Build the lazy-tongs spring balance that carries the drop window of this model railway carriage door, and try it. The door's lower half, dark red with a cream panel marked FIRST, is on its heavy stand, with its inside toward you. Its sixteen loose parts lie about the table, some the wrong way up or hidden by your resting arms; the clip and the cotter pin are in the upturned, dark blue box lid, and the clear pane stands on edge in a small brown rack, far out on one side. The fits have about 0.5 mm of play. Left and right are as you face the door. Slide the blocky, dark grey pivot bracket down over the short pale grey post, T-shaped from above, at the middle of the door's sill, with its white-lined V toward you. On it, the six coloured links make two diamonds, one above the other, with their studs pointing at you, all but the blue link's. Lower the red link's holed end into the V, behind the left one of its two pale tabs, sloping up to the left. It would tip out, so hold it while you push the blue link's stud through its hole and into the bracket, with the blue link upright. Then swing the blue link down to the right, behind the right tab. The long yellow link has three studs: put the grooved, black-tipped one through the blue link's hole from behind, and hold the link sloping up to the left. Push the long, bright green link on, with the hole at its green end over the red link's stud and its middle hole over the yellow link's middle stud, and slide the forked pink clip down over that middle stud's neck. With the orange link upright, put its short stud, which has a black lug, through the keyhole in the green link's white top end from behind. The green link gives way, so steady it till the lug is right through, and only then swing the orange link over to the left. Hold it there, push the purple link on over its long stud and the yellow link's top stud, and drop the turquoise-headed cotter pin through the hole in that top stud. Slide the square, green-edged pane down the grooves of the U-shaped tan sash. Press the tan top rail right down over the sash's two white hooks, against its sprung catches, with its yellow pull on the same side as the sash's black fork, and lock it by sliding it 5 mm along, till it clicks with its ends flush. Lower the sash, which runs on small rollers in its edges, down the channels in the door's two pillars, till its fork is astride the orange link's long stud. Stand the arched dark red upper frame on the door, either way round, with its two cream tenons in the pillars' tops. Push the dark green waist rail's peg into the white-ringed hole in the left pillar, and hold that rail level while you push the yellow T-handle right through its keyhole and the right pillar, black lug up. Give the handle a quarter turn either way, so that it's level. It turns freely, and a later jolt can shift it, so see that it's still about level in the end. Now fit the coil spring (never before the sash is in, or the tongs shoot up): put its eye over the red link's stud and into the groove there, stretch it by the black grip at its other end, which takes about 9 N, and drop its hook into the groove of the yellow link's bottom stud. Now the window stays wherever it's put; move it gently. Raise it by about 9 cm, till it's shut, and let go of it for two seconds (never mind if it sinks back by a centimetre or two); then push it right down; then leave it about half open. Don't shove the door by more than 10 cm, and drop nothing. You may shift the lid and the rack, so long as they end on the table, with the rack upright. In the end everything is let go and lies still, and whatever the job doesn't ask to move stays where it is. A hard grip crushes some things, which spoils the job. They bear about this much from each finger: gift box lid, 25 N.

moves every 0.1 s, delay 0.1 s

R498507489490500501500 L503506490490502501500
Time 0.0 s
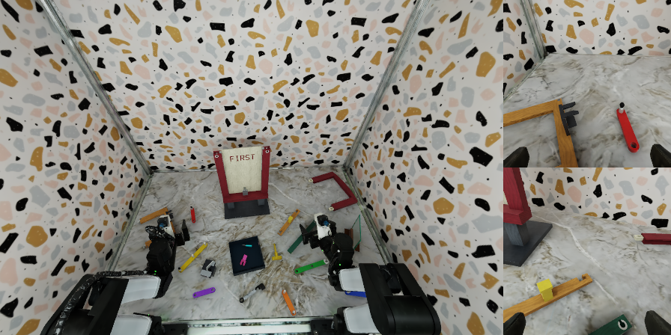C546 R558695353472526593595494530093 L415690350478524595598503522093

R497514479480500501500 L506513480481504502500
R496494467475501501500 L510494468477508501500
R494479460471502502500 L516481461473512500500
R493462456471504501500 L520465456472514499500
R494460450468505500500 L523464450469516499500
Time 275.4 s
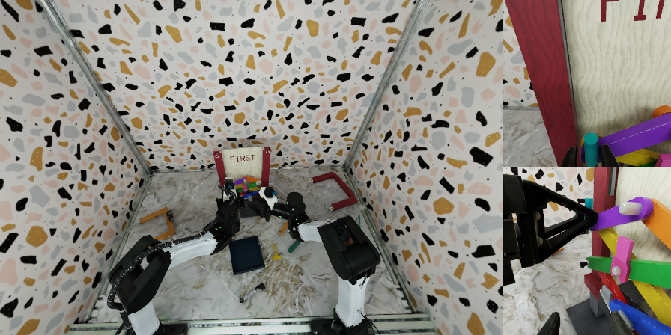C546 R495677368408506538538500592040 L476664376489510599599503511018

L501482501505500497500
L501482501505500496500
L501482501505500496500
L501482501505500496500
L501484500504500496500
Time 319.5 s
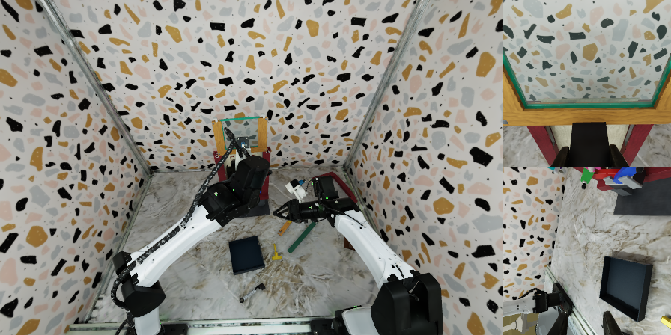C546 R518662343415549518552582525028 L492614367489524597599498511029

L501502501
L501502501
L501503501
L501503501
hold
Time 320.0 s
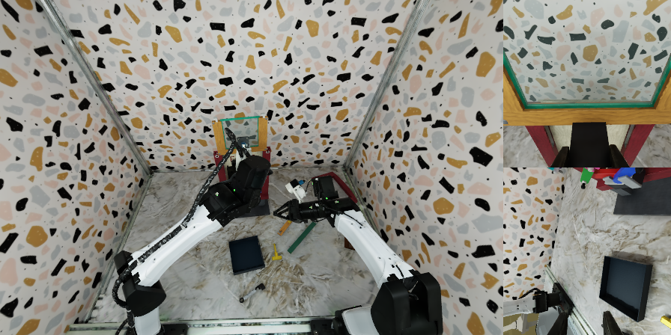C546 R518663343415549518552582524028 L493614367489523597599498512029

hold
hold
L498502504
L497502508
L497501514
L497501520
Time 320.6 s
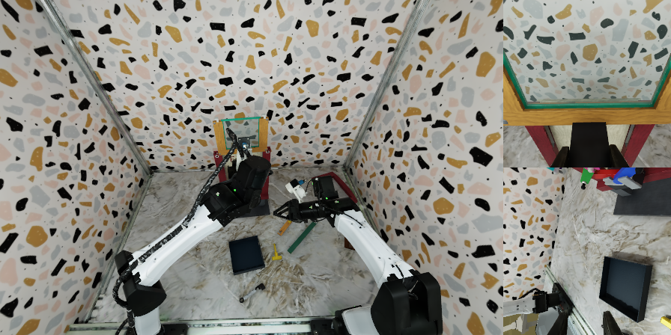C546 R518663343415549518552582525028 L493615368489523597599500512029

L497500525
L497496525
L497492522502501496490
L497491519502501496490
L498490513502501496490
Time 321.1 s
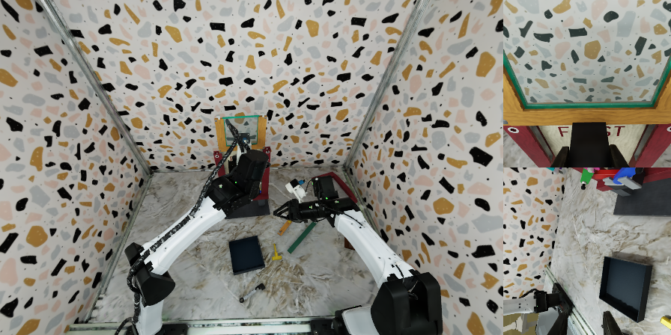C546 R518663343415549518552582524028 L491619377487525596599502513029

L499493510502502497490
L499495508502502497490
L499495507502502497490
L499499506502501497490
L499503505
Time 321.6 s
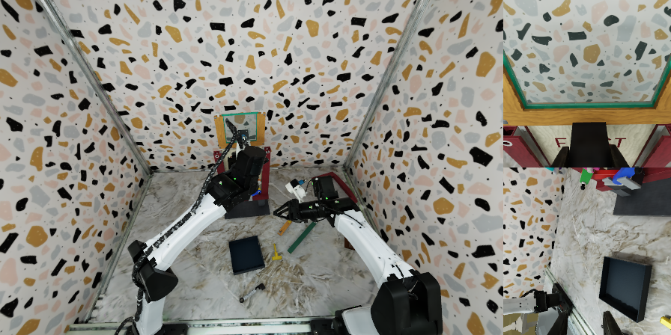C546 R518663343415550518553581524028 L491618380488524596599500513029

L499504503
L498501502
L497495501502501497490
L496491500502501496490
L495490499502501497490
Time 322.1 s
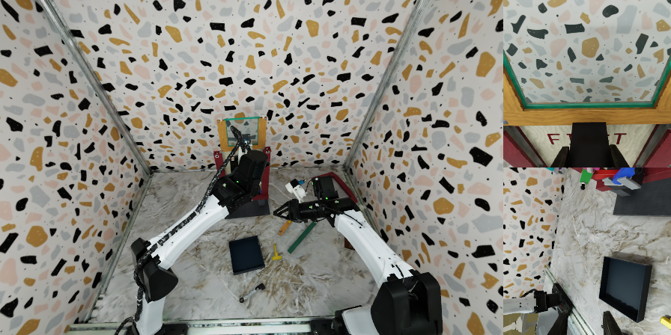C546 R518663343415550518553581524028 L492624381488525596599501513029

L495490499501501497490
L494490498
L494489498
L494489498
L494489498
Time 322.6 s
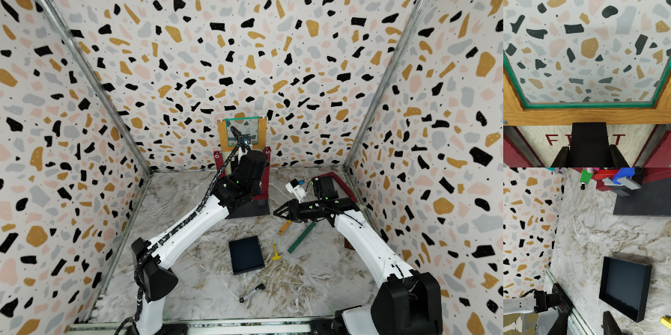C546 R518663343415550518553581524028 L493624382488524596599500512029

L494489497
L495490497
L497491497
L499493498
L500496499
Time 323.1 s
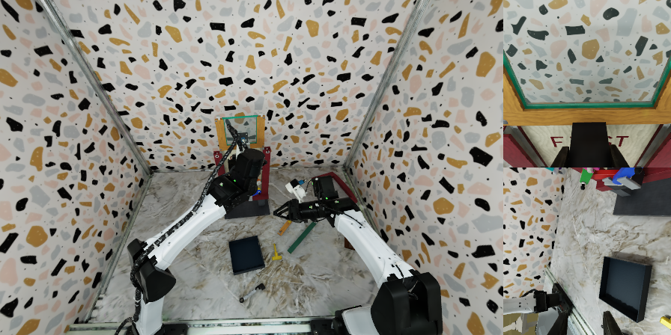C546 R518663343415550518553581524028 L491622381489525596599499511029

L501498500
L501498500
L501498500
hold
hold
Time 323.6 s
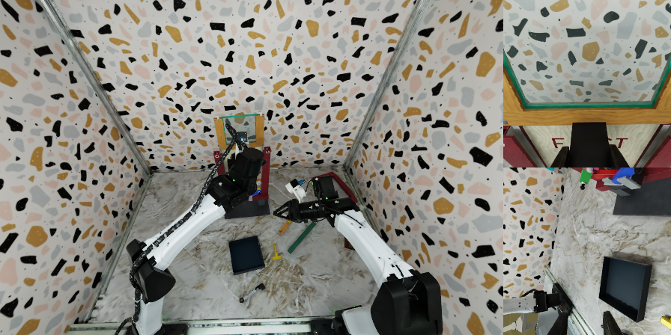C546 R518663343415550518553581524028 L491621381489524596599498512029

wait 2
L502501499501500500490
L504502498502501500490
L503503498
L502506498503501500490
L501505498503501501490
L501504498503501501490
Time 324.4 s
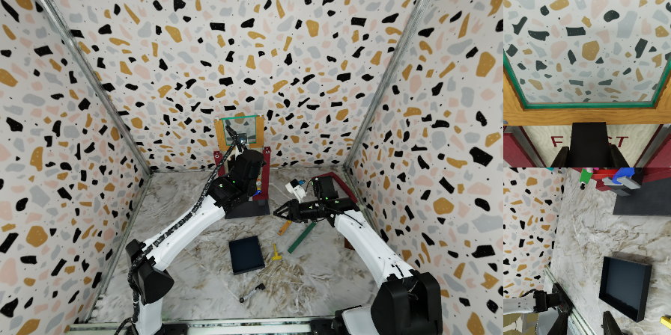C546 R518663343415550518553581524028 L491623381489523597599498511029

L502500499503501501490
L502499499
L502499499
L501500498
L501501498
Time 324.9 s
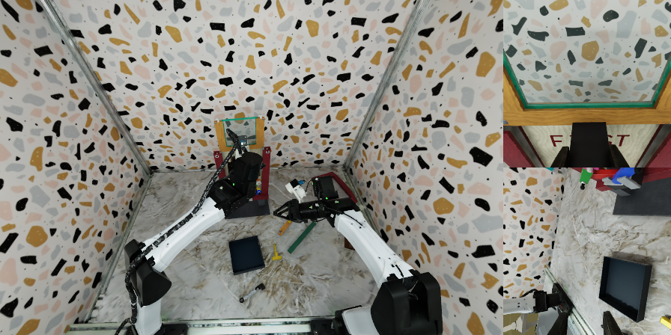C546 R518663343415550518553581524028 L491623381490522597599498511029

L501501498
L502500499
L502500499
hold
hold
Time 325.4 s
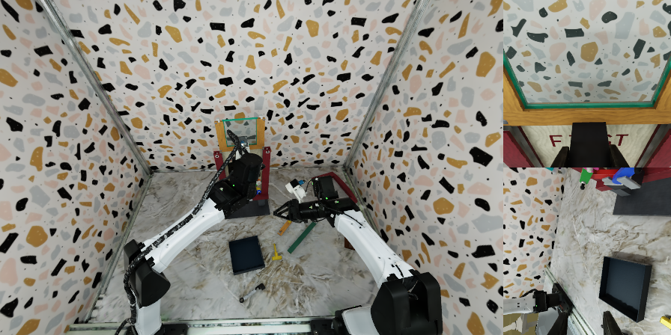C546 R518663343415550518553581524028 L491624381490521597599498510029

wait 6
L498501500
L498501501
L497501501
L496500502
L496500502
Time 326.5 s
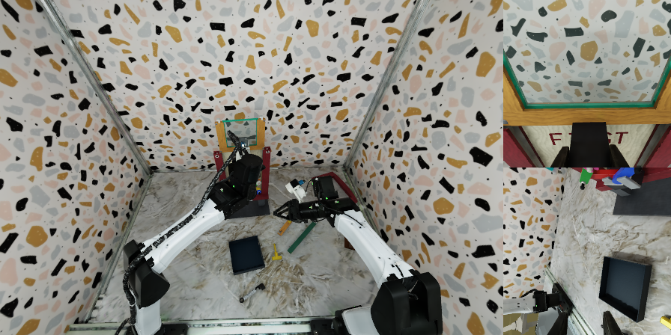C546 R518663343415550518553581524028 L491624380490521597599499510029

L497500502
hold
hold
L500500502
L500501502
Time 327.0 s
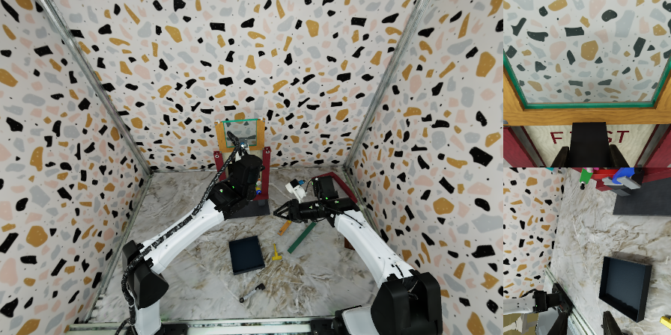C546 R518663343415550518553581524028 L491624380490521597599499510029

L500501502
L500502502
L500503501
L500503501
L501503501
L501502500
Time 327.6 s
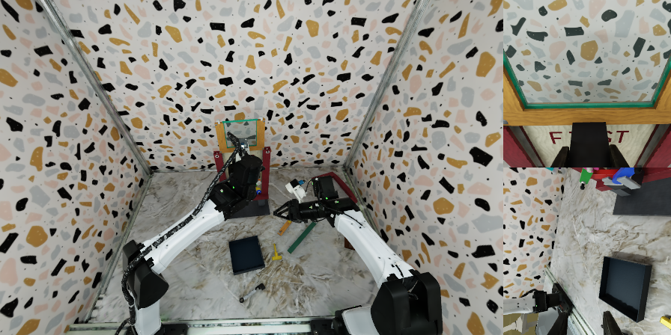C546 R518663343415550518553581524028 L491625380490521597599499510029

L502502500
L502503499
L503504499
L503504499
L502504499
L502505499
L502506499
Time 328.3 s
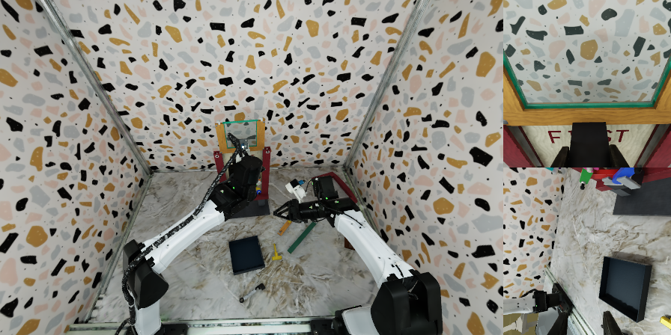C546 R518663343415550518553581524028 L491625380490520597599498510029

L502508499
L501507499
L501506499
L502501498
L502499498
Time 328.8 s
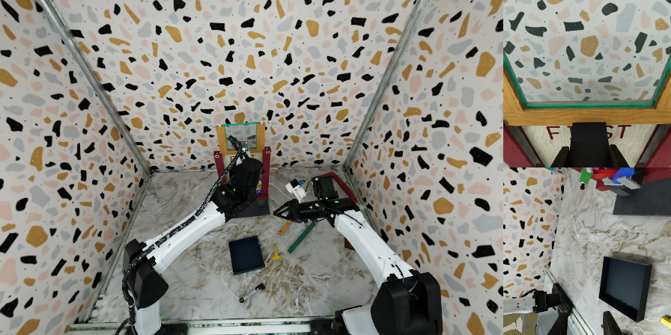C546 R518663343415550518553581524028 L491628381490521597599499511029

L502499498
L501499498
L501499499
hold
L500501499
L499502500
L499505500
L499506501499500501490
L500508500
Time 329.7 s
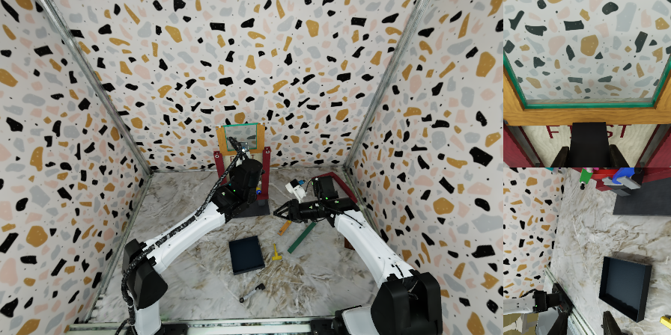C546 R518663343415550518553581524028 L491629381490521597599499511029

L500508500498500501490
L501511500
L500512501498500502490
L501517501
L501518501
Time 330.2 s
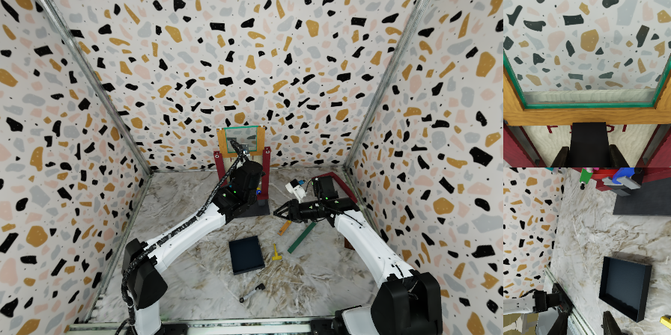C546 R518663343415550518553581524028 L491632381490522597599500511029

L501519501
L501517501
L501515501
L501513500500500499490
L501513501
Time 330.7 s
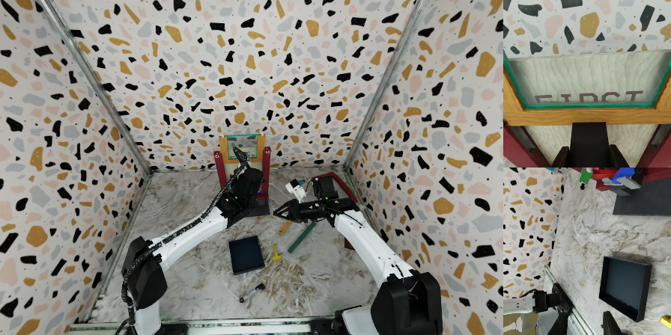C546 R518663343415550518553581524028 L491641381489524597599503511029

L501515501
L501518501
L501520500499501501490
L501519501
L501518501
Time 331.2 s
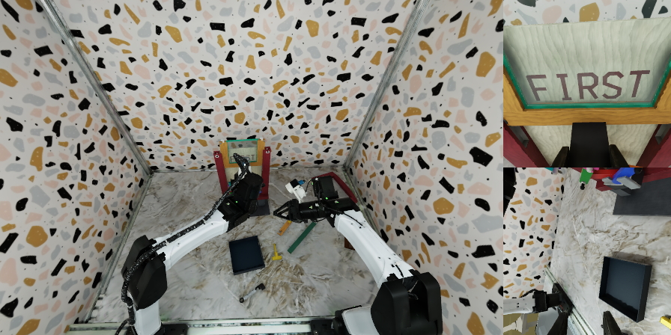C546 R518663343415550518553581524028 L491646381489523597599501510029

L501516500
L502516500499500501490
L501516500
L500517501
L500518501
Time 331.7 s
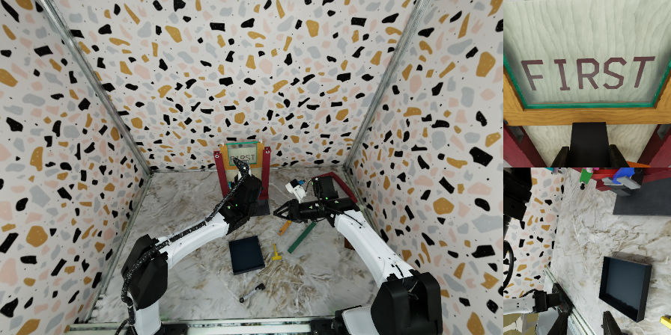C546 R518663343415550518553581524028 L491649381490522597599500510029

L500519501499499502490
L500517501498499503490
L500516501498499503490
L499515501497499504490
L499515501497499504490
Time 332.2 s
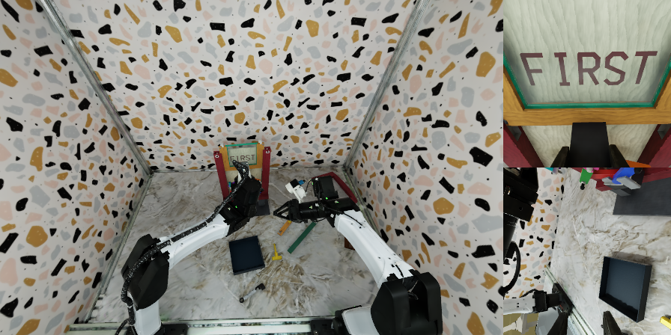C546 R518663343415550518553581524028 L491650381491521597599498510029

L499515501497499504490
L499515501497499504490
L500514501497499504490
L499514501497499504490
L500514501497499504490
L500512500497499503490
L500510500498500503490
L500507500498500502490
L500505500499500501490
L501503499
L501501499500500500490
L501501499500500500514
L501501499500500500512
L501501499500500500509
L501502499
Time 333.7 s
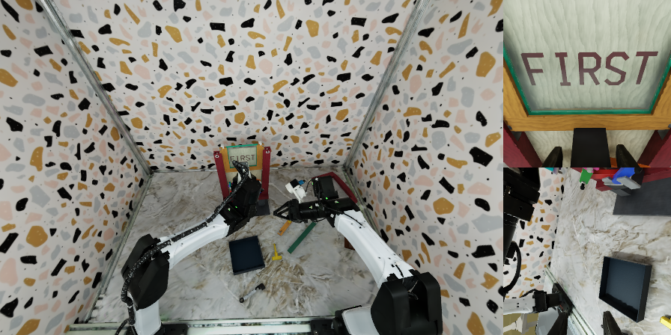C546 R518663343415550518553581524028 L491650381490520597599498510041

L501502499
L501502499
hold
hold
hold
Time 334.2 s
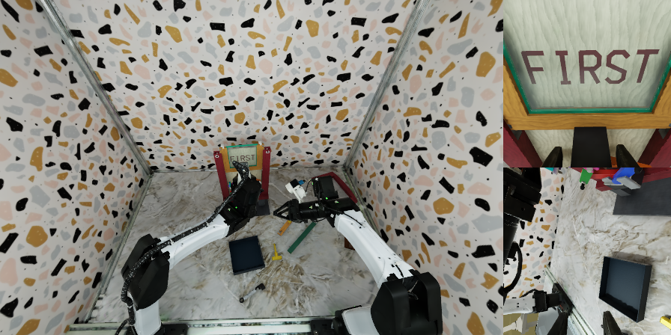C546 R518663343415550518553581524028 L491650380490521597599498510041

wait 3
R510507495497503494500 L501499497
R521515489495505487500 L502499494
R540523480492509475500 L502497485499500501500
R555525472490511466500 L501494478
R567522465490510459500 L499492473500500507500
R573519463489509456500 L498493471500500513500
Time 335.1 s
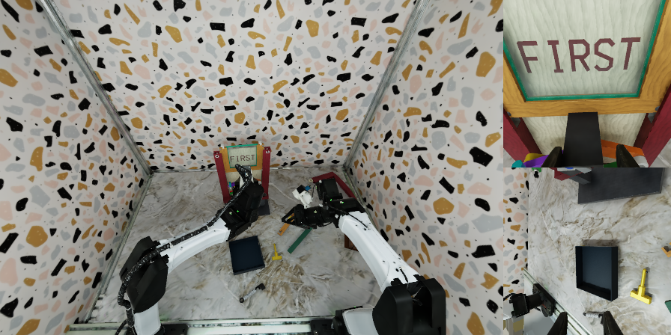C546 R529671339430569520571569512028 L493650376492521597600500509041

R575518463488506454500 L500499478500500526500
R576519462486503454500 L501504485500500537500
R572518464485500456500 L503511493500500545489
R569516467485499459500 L504517498500500549489
R554511473487498468500 L509526502499499551494
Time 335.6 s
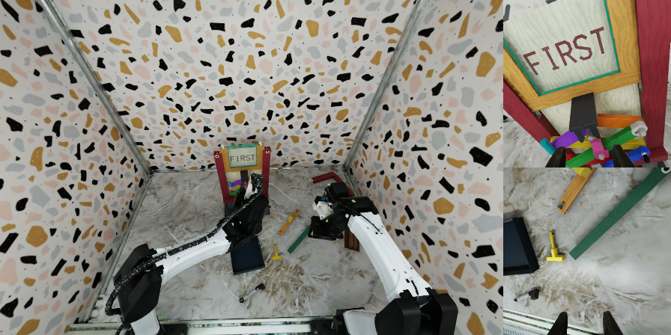C546 R554679328475596511597526499028 L495650367488517598594533506033

R541508479489497476500 L513535505497499552500
R526504485492498485500 L516541506495499551500
R516501489494498491500 L516541507495498548500
R509500491495499495500 L513534507496498537500
R507499492496499496500 L511527507498498526500
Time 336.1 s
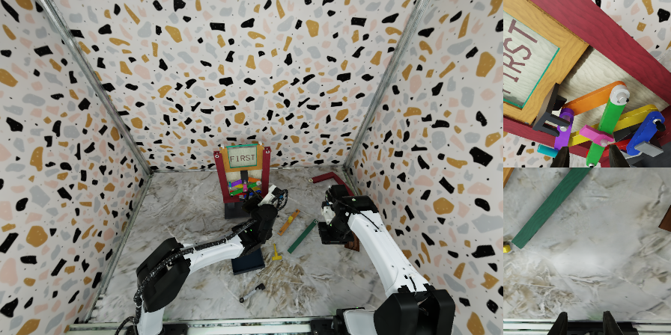C546 R565681325496600504600504500028 L500664368481512597558581502030

R505499492497499497500 L507512505500498514500
R505498493497500497500 L505502505501499506500
R504498494498500498500 L504498504
R503498496 L504499504
R501498498 L504500504
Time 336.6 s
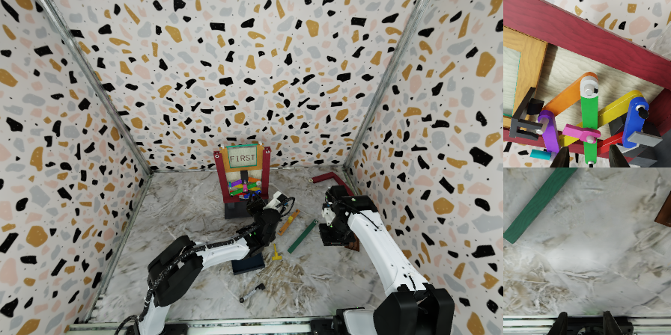C546 R566682323499600501600501500028 L501669369478510597542591500030

R500498500 L504501504
R500498501 L504502503
R499498501 L502505502
R499498501 L501505501
R499498501 L500502501
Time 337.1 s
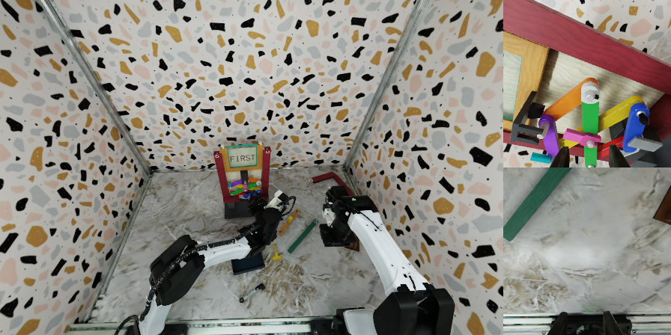C546 R567682322499600500600501500028 L502669369478509597543590501030

R499498501
R499498501
hold
hold
hold
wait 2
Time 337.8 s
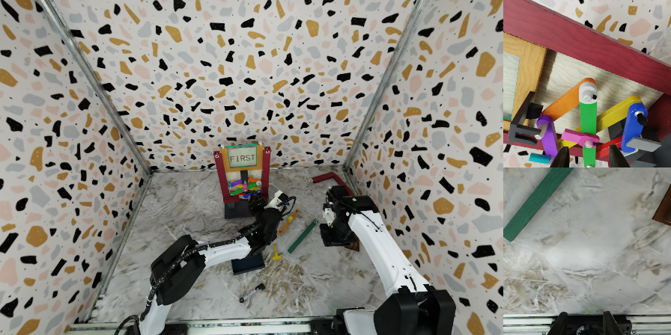C546 R567681322499600501600501500028 L502669369478509597543590501030

hold
L498501503
L496501507
L496501511
L495502516
L494502519
L495503519
L498502514
L500501512
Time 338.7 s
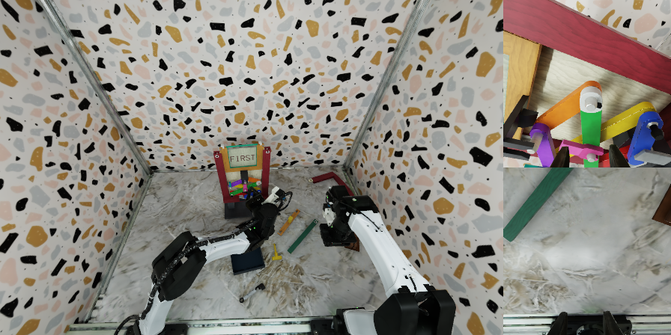C546 R567681322499600501600501500028 L499669375476509597543590502030

L501500511500503500500
L500500510
L499501510
L499501510
L500501510
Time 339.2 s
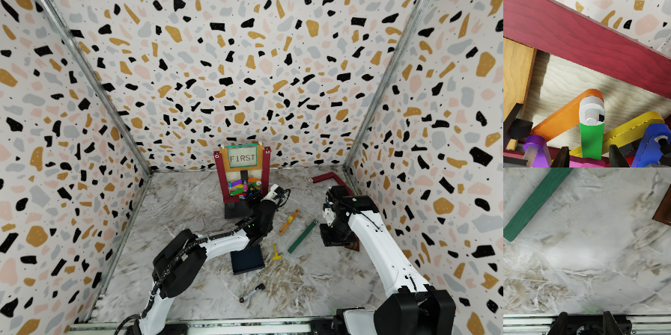C546 R567681322499600501600501500028 L499670378477510597543590501030

L500501509
L500501507
L500501506
L501500505
L501500505
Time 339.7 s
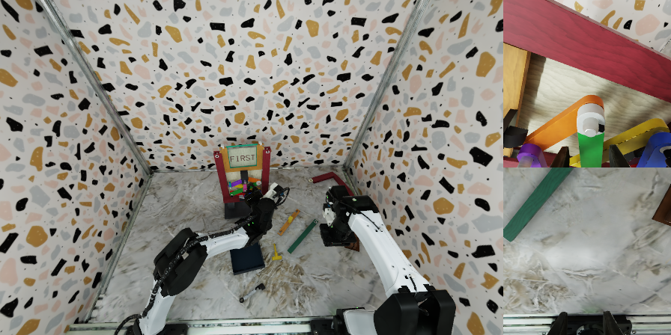C546 R567681322499600501600501500028 L498670379477510597543590501030

L501500504
L500501503
L500501503500502500477
L500501503500502500477
L499501503500501500489
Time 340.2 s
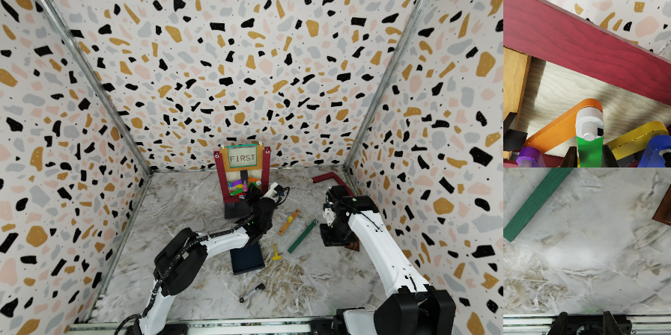C546 R567681322499600501600501500028 L499670380478510597543590501017

L499500502501501500492
L500500502501501500492
L499500502501501499492
hold
hold
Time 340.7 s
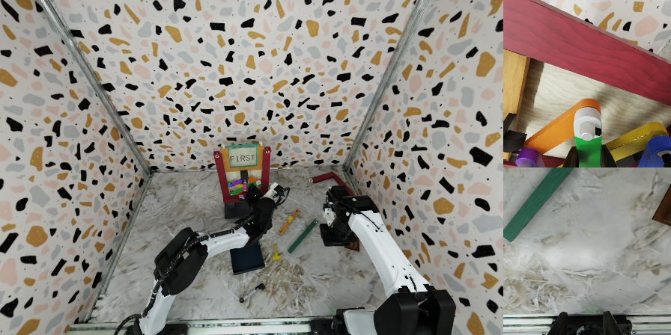C546 R567681322499600501600501500028 L499670380478509597542591501016

hold
hold
hold
hold
L500499501
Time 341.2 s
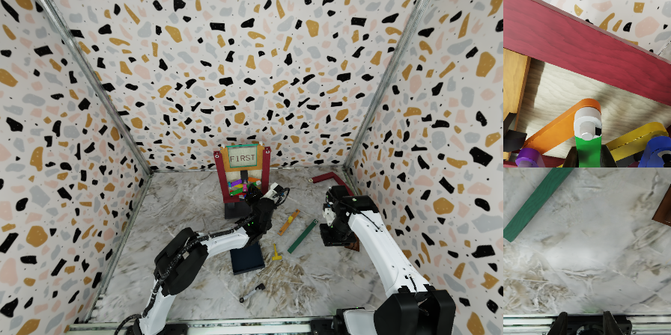C546 R567681322499600501600501500028 L499670380478509597543590501016

L501499500501501499490
L501499498502501499490
L501499498504501498490
L501499497504501498490
L501500497504501499490
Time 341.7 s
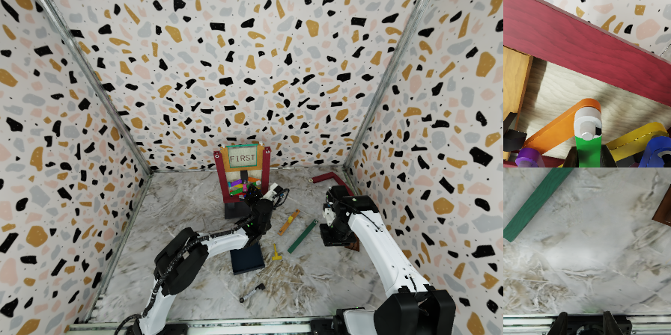C546 R567681322499600501600501500028 L499670380479507598543590503016

L502501497504500499490
L502501496504500499490
L502502497504500499490
L502503497
L502503497
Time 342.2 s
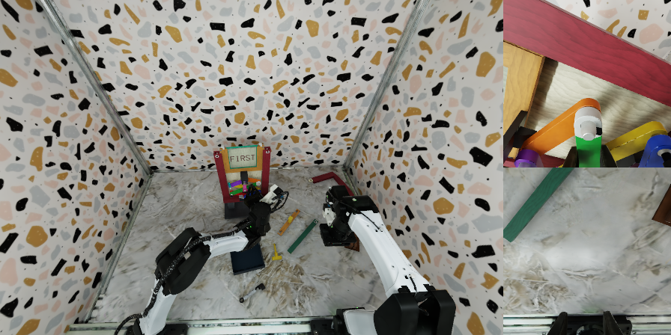C546 R567681322499600501600501500028 L499670379481503598543590506016

L502503497
L502503498
L502503498
L502503498
L501503498
L501503498
L501502498
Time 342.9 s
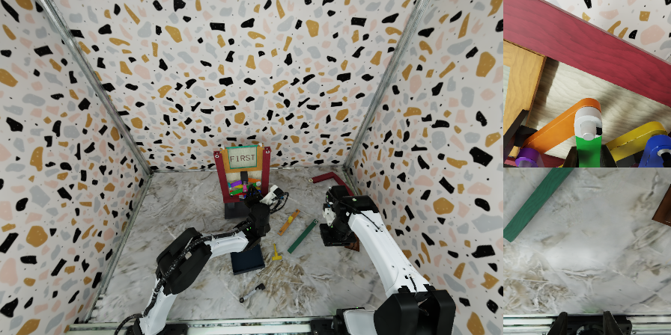C546 R567681322499600501600501500028 L499670379481502598543590507016

L501502498
L500502498502499499490
L499502498
L499503498502499500490
L499503499
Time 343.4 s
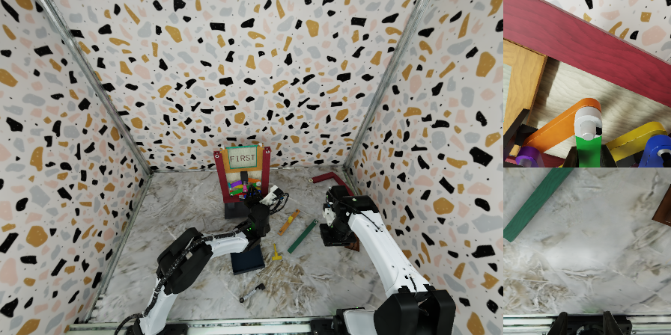C546 R567681322499600501600501500028 L499670379481500598543590508016

L499503499
L499503499
L499503499
L499503499
L498503499
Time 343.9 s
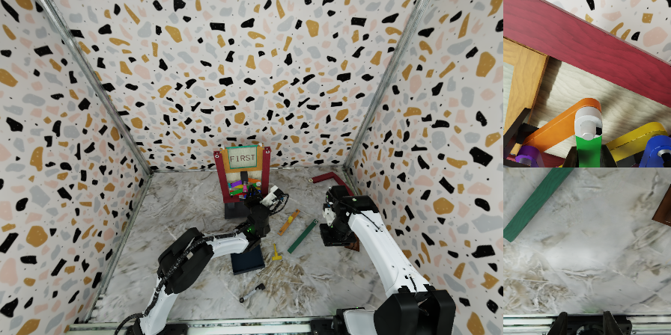C546 R567681322499600501600501500028 L499670379481499598543590509016

L499503499
L499503499
L499503499
L498503500
L499503500
L499503499
L499503500
L499503500
L499503500
L500502499
L501502498501500500490
L501503497
L502502497
L502502497502500500490
L502503497
